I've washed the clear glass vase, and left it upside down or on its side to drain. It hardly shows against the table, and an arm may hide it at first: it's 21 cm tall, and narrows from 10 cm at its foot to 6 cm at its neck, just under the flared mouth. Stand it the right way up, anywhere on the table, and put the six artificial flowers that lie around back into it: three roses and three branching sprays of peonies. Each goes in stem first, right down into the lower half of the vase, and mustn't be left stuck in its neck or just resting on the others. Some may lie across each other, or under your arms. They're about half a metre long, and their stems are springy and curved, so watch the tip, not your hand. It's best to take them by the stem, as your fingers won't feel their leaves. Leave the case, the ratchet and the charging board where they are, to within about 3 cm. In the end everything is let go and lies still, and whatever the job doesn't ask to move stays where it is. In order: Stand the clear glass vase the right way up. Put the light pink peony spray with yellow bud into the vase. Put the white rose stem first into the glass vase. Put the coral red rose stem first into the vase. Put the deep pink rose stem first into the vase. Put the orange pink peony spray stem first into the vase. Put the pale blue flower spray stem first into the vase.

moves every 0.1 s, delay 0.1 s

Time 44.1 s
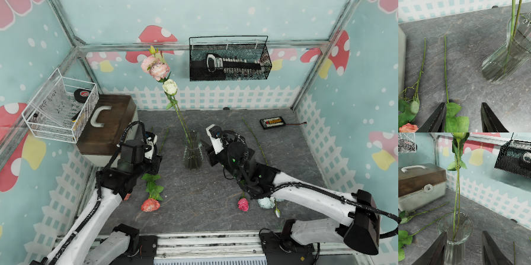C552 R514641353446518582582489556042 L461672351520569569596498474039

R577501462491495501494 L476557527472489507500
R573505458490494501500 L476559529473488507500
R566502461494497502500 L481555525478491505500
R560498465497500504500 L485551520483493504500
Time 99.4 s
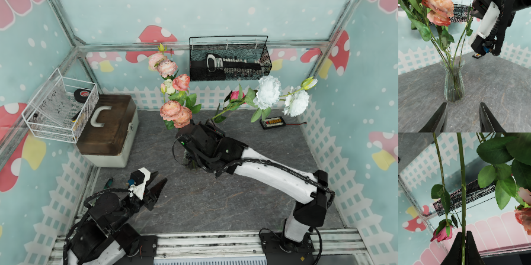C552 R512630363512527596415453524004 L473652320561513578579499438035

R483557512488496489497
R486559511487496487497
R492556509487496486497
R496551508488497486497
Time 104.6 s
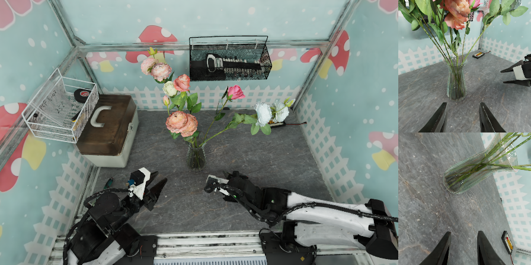C552 R528676331460555574537436568032 L473652320561513578579499438035

R492482495488504552500
R492480495489504552500
R494482495491503546500
R495484494492501539500
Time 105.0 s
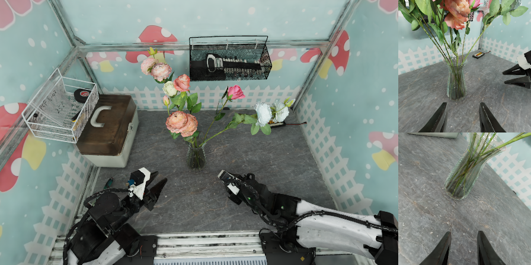C552 R532679331450546573564462567032 L473652320561513578579499438035

R492481495495499530500
R489478496497497523500
R486477496499495518500
R487478496500495515500
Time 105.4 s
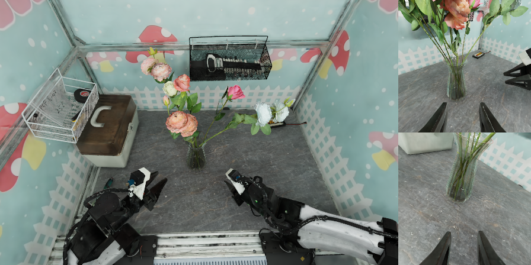C552 R533680331446540574573478565032 L473652320561513578579499438035

R488480495500495513500
R489482495500495512500
R491484495501496510500
R493489496501496507500
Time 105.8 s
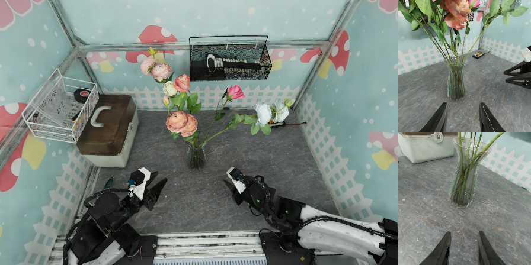C552 R532677331442536573573484566032 L473652320561513578579499438035

R496495498500498503500
R498500499
hold
hold
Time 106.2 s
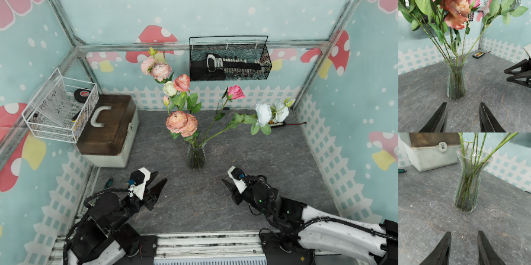C552 R530675330438533572572487568032 L473652320561513578579499438035

hold
hold
hold
hold
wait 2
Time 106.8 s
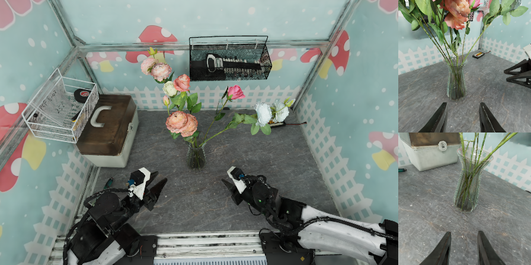C552 R530675330439533572572487568032 L473652320561513578579499438035

hold
hold
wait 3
R500498500
R500498501
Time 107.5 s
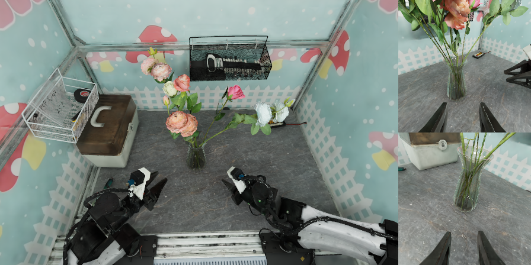C552 R530676330439534571572487568032 L473652320561513578579499438035

R500498501
R500497501
R500497500
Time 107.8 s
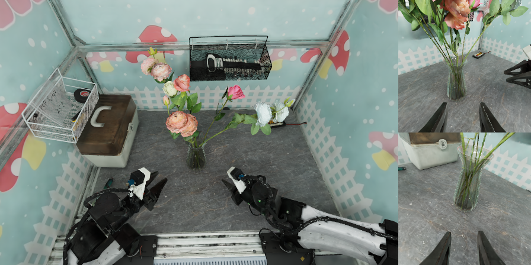C552 R530676330439534571572487568032 L473652320561513578579499438035

done
